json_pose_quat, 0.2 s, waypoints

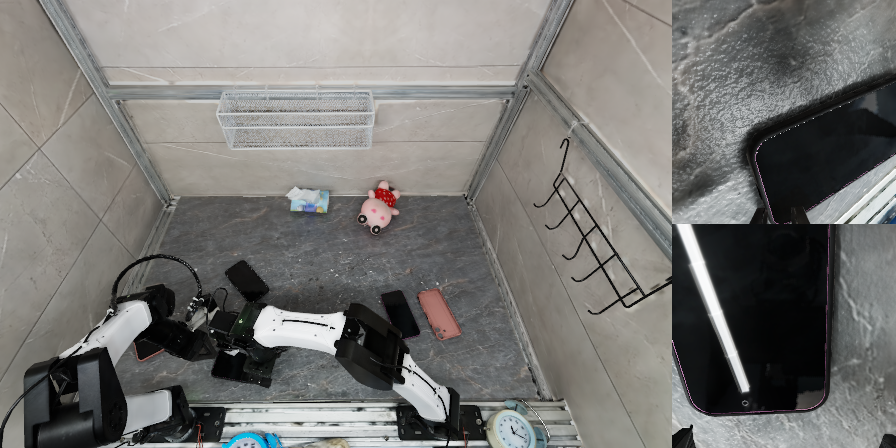R 131 107 41, 2 0 -100, 97 -24 1, 86. L 150 264 46, -7 -48 -87, -32 -82 48, 13. Camera -117 -57 888, 64 -1 -77, -1 -100 0
{"right": {"position": [0.131, 0.107, 0.041], "rotation": [0.003, 0.788, 0.616, 0.007], "gripper": 0.086}, "left": {"position": [0.150, 0.264, 0.046], "rotation": [0.253, 0.953, -0.165, 0.005], "gripper": 0.013}}

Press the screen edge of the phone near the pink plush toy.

{"right": {"position": [0.125, 0.112, 0.036], "rotation": [0.007, 0.777, 0.630, -0.004], "gripper": 0.085}, "left": {"position": [0.143, 0.267, 0.039], "rotation": [0.260, 0.958, -0.117, -0.025]}}
